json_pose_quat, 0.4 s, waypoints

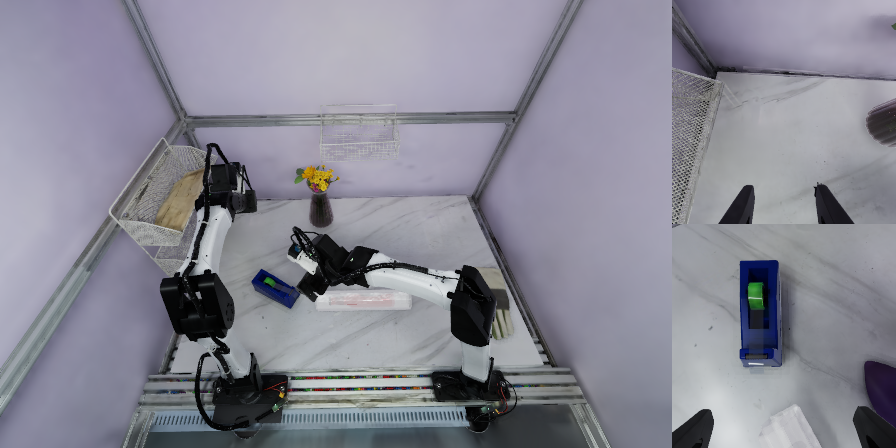R 265 144 158, 31 56 -77, 88 -48 1, 92. L 488 350 259, 72 6 -69, 8 -100 -1, 40. Camera -146 61 888, 65 0 -76, -2 -100 -1
{"right": {"position": [0.265, 0.144, 0.158], "rotation": [0.170, -0.808, -0.483, -0.291], "gripper": 0.092}, "left": {"position": [0.488, 0.350, 0.259], "rotation": [0.019, -0.919, -0.035, -0.393], "gripper": 0.040}}

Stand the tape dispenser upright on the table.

{"right": {"position": [0.261, 0.123, 0.176], "rotation": [0.179, -0.802, -0.486, -0.297], "gripper": 0.093}, "left": {"rotation": [0.017, -0.919, -0.033, -0.392], "gripper": 0.039}}
